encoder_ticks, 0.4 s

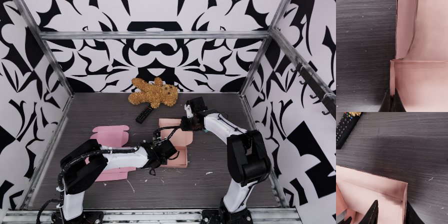R joints 16 102 71 -30 -12 14, 408 -153 108, 40 32 -86, 16 -95 -28, 36. L joints -59 114 70 -25 -27 -50, 285 -14 34, 54 -2 -84, -5 -100 -1, 4. Camera -120 -52 878, 63 -2 -78, -1 -100 1
2231,3206,2856,1709,1916,2203,36,1376,3340,2840,1768,1740,1475,4

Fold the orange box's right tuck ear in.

2302,3225,2924,1626,2150,2304,36,1380,3350,2842,1764,1748,1477,0
